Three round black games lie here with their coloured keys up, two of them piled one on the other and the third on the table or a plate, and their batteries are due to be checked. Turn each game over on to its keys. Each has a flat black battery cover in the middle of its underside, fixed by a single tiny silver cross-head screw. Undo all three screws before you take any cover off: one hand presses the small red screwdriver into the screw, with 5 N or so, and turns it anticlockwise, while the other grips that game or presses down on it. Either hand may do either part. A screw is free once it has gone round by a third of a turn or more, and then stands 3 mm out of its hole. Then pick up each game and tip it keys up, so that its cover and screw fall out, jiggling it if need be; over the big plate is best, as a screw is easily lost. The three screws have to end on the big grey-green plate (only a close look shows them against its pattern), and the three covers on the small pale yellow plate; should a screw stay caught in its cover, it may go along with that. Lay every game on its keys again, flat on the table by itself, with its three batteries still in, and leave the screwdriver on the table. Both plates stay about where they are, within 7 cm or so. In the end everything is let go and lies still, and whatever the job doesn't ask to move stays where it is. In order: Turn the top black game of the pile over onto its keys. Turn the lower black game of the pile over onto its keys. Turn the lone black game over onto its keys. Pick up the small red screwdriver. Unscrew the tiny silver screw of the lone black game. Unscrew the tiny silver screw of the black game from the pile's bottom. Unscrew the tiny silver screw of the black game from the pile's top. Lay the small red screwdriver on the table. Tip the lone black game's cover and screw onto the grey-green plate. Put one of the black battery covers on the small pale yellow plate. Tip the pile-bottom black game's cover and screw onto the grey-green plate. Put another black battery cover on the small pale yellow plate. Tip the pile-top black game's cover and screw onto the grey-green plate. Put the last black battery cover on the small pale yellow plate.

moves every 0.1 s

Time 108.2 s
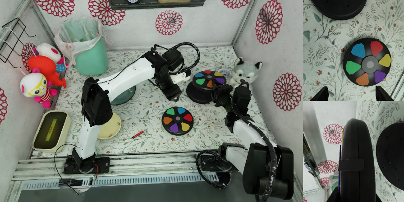C558 R573667381473524593508597477033 L520669367533594504548487413063

R501503499498497500490 L505540479501515514500
R496504499498496499490 L504538481502515514500
R496504499498496499490 L502536484502513513500
R496505499498497499490 L502534484501513513500
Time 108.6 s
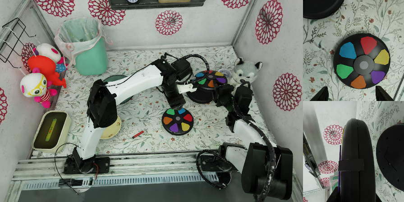C558 R574667381473524593508597477033 L525676360526597502532493405063

R497504499498497499490 L501531485501511512500
R498504499498498500490 L499529488501510511500
R498503500 L499525491501508510500
R499502500 L498522493501506509500
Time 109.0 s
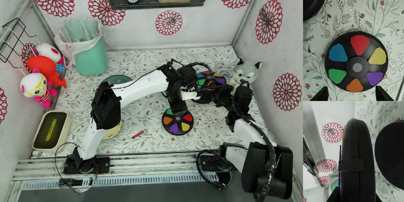C558 R573668381471526592508597476033 L527680355522598501522496402063

L496521496500504508500
L496520496500504508500
L497520495500504508500
L498521494500504509500
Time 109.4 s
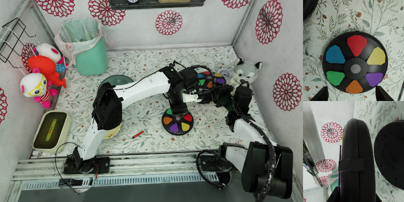C558 R573668381471526592508597475033 L528681354520598501517498402063

L498522493500504509500
L496519495500503508500
L494517498500502507500
L493516500499500507500
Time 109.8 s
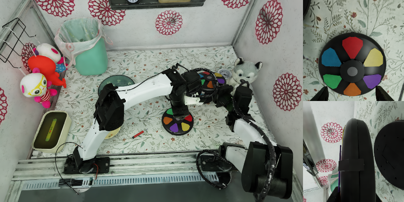C558 R573668381471526592508597475033 L529682353519598502514499401063

L493516500499500507500
L493516500499500507500
L493516500499500507500
L494514500499499506500
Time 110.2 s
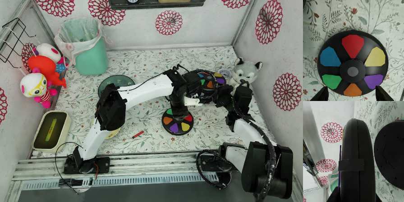C558 R573668381471526592508597475033 L528684353516599501514499401063

L496509499499499504500
L498502499
hold
hold
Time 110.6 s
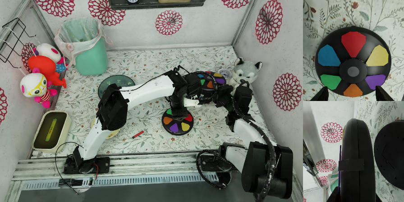C558 R573668381471526592508597475033 L527686353513599501514499401063

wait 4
L500509500
L499517499500500500500
L498518499
L499517500500501501500
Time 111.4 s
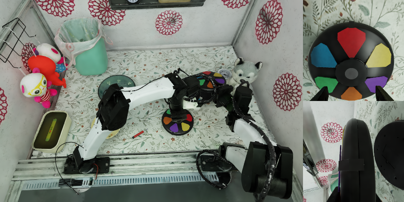C558 R573668381471526592508597475033 L526690352511599500514498401063

L502514501
L501516501
L500519500
L500515500
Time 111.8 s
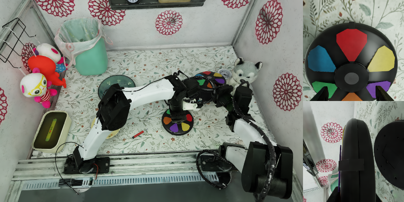C558 R573668381471526592508597475033 L527693352512599500514499401063

L501514501
L500515500
L499515500
L499516500
